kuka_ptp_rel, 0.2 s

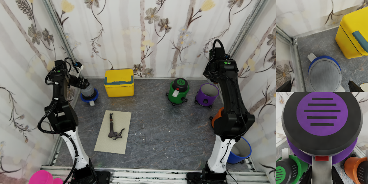R joints -2 116 132 -71 23 32, 484 -381 307, 52 -40 -76, -64 -76 -4, 30. L joints 21 127 125 -56 23 32, 535 440 199, 59 -17 -79, -32 -95 -3, 99. Camera -133 39 920, 63 2 -77, 2 -100 -1

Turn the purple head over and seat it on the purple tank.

R: PTP_REL {A1 -0.06, A2 0.02, A3 0.19, A4 -0.15, A5 -0.10, A6 -0.03}
R: GRIP(12.2)
L: PTP_REL {A1 0.20, A2 0.16, A3 0.10, A4 -0.12, A5 0.14, A6 -0.11}
L: GRIP(99.2)
